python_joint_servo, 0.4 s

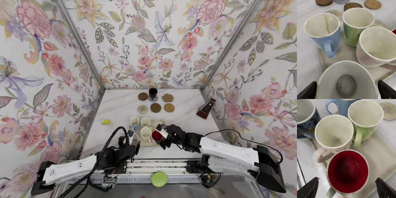R joints 59 67 37 -16 1 1, 169 -26 111, 36 58 -73, 84 -54 0, 94. L joints -74 31 19 -39 -38 -38, 149 167 98, 73 -30 -61, -37 -93 1, 94. Camera -62 60 793, 64 0 -77, 0 -100 0
right.servo_j([1.031, 1.165, 0.649, -0.284, 0.010, 0.020])
right.gripper.move(0.094)
left.servo_j([-1.299, 0.533, 0.335, -0.687, -0.671, -0.661])
left.gripper.move(0.094)

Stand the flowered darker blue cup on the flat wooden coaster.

right.gripper.move(0.095)
left.servo_j([-1.297, 0.527, 0.334, -0.690, -0.670, -0.659])
left.gripper.move(0.059)
